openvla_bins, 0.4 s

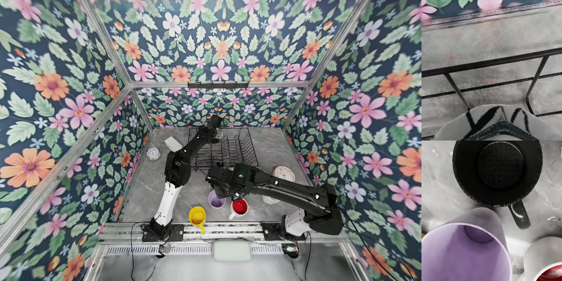R 58 235 598, -13 46 88, 96 -16 23, 41. L 28 -54 893, 13 -6 99, 98 12 -13, 78. Camera 801, 0 -63 -77

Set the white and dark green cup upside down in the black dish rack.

128 128 128 128 129 129 113 128 128 128 128 128 128 99
